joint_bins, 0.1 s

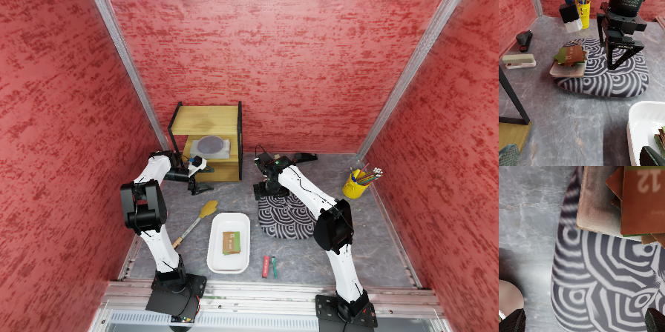R joints 40 128 123 -76 2 24, 357 -3 130, 14 7 -99, 29 -96 -2, 86. L joints 17 108 86 -76 69 99, 362 249 205, 22 -91 -36, -97 -23 -1, 87. Camera -118 13 883, 64 10 -76, 14 -99 -1

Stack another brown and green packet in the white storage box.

124 131 132 127 128 123 254 128 128 128 128 128 128 254
